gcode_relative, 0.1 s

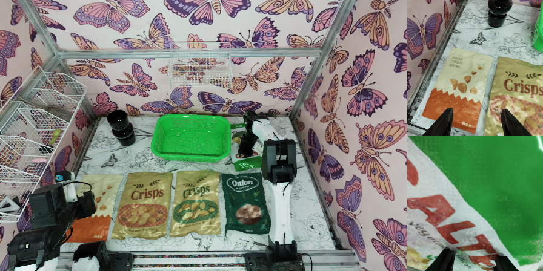R 475 -252 18, 3 14 -99, -95 32 2, 44. L 162 345 230, 69 19 -70, 26 -97 0, 55. Camera -112 -54 895, 63 0 -78, -1 -100 0

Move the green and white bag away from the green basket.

T1 G91 G1 X2.7 Y-6.9 Z8.8 A0.0 B0.0 C0.0 S42.4
T2 G91 G1 X0.0 Y0.0 Z0.0 A0.0 B0.0 C0.0 S54.5
